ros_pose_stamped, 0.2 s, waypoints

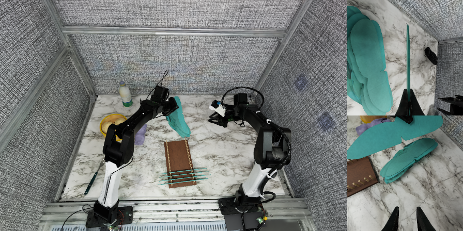R 419 -227 142, 35 70 -63, 89 -45 -1, 25. L 511 -40 151, 45 -64 -62, 4 -68 73, 2. Camera -123 50 896, 61 -7 -79, -8 -100 3
right_pose: {position: {x: 0.4192, y: -0.2274, z: 0.1422}, orientation: {x: -0.770, y: -0.470, z: -0.365, w: 0.231}}
right_gripper: {position: 0.0253}
left_pose: {position: {x: 0.5112, y: -0.0405, z: 0.1509}, orientation: {x: 0.894, y: 0.113, z: 0.206, w: 0.383}}
left_gripper: {position: 0.0017}

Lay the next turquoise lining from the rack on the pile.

right_pose: {position: {x: 0.4191, y: -0.2274, z: 0.1422}, orientation: {x: -0.770, y: -0.469, z: -0.365, w: 0.232}}
right_gripper: {position: 0.0260}
left_pose: {position: {x: 0.5392, y: -0.0409, z: 0.1063}, orientation: {x: 0.864, y: 0.190, z: 0.235, w: 0.401}}
left_gripper: {position: 0.0000}
